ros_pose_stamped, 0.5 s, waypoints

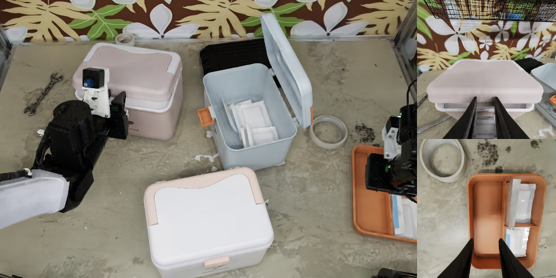R 244 -350 75, 28 -7 -96, -21 -98 0, 43. L 407 192 171, 95 -20 -24, -21 -98 0, 31. Camera -98 16 789, 54 -2 -84, -3 -100 0
right_pose: {position: {x: 0.2441, y: -0.3503, z: 0.0750}, orientation: {x: 0.983, y: -0.105, z: 0.147, w: 0.017}}
right_gripper: {position: 0.0430}
left_pose: {position: {x: 0.4069, y: 0.1923, z: 0.1706}, orientation: {x: 0.783, y: -0.081, z: 0.613, w: 0.064}}
left_gripper: {position: 0.0305}

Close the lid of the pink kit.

right_pose: {position: {x: 0.2443, y: -0.3503, z: 0.0750}, orientation: {x: 0.984, y: -0.106, z: 0.145, w: 0.018}}
right_gripper: {position: 0.0433}
left_pose: {position: {x: 0.4053, y: 0.1924, z: 0.1605}, orientation: {x: 0.775, y: -0.079, z: 0.624, w: 0.061}}
left_gripper: {position: 0.0279}
